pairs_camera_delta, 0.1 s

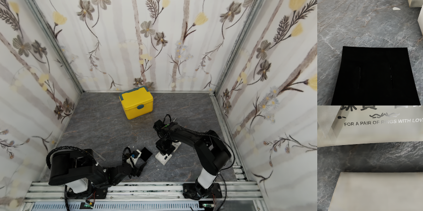R 26 291 863, -16 74 66, 74 53 -42, 11. L -116 327 862, 54 -22 81, 78 51 -38, 87. Camera 888, 1 -64 -77

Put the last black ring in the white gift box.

R: position x=+2 y=+4 z=-6 rotation rx=-1.3 ry=+0.9 rz=-0.8 grip=+11 | L: position x=-10 y=-8 z=-20 rotation rx=-0.5 ry=-1.3 rz=+2.8 grip=+1
